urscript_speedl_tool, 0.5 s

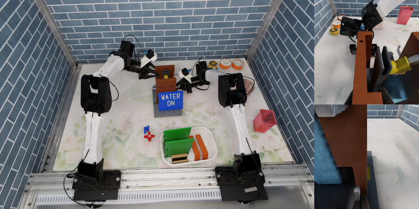R 88 806 685, -97 25 -8, -8 1 100, 0. L -17 673 669, 91 41 3, 4 -2 -100, 32. Camera 836, -2 82 57, 100 2 0

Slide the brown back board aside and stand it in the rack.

speedl(in_tool([-0.002, -0.001, -0.001, 0.00, 0.00, 0.00]), a=5) # right
rq_move(255) # right
speedl(in_tool([-0.001, -0.001, -0.001, 0.00, -0.01, -0.01]), a=5) # left
rq_move(170) # left
